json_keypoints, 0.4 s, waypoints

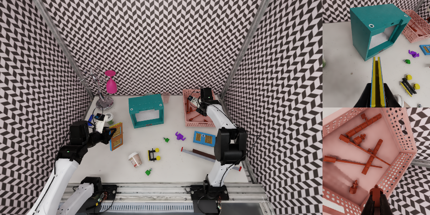R 475 -328 162, 60 -19 -78, 60 -53 60, 10. L 265 218 227, 72 -48 -50, -43 -87 22, 14. Camera -119 -55 878, 64 1 -77, 0 -100 -1
{"right": {"points": [402.9, -305.7, 255.3, 466.3, -320.1, 153.4, 484.2, -335.7, 171.0]}, "left": {"points": [179.2, 276.4, 287.1, 257.7, 203.4, 230.4, 272.4, 233.0, 222.8]}}

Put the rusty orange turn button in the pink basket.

{"right": {"points": [457.0, -384.6, 196.1, 497.8, -397.5, 83.4, 512.3, -412.2, 92.6]}, "left": {"points": [179.3, 276.4, 287.0, 260.7, 209.5, 228.7, 269.3, 226.9, 224.2]}}
